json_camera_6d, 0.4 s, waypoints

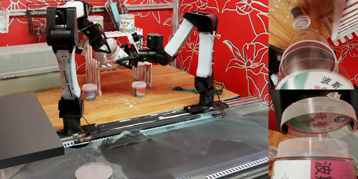R -79 -151 1461, -96 5 -26, -24 -63 74, 81. L -122 -193 1418, 58 48 65, -24 -67 71, 83. Camera 550, 0 -95 -33
{"right": {"position": [-0.079, -0.151, 1.461], "rotation": [0.127, -0.773, -0.622, -0.236, -0.632, 0.738], "gripper": 0.081}, "left": {"position": [-0.122, -0.193, 1.418], "rotation": [-0.774, 0.571, 0.272, -0.243, -0.665, 0.706], "gripper": 0.083}}

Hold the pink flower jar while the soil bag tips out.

{"right": {"position": [-0.079, -0.154, 1.460], "rotation": [0.139, -0.766, -0.627, -0.235, -0.641, 0.731], "gripper": 0.070}, "left": {"position": [-0.122, -0.189, 1.417], "rotation": [-0.772, 0.582, 0.256, -0.245, -0.644, 0.724], "gripper": 0.070}}
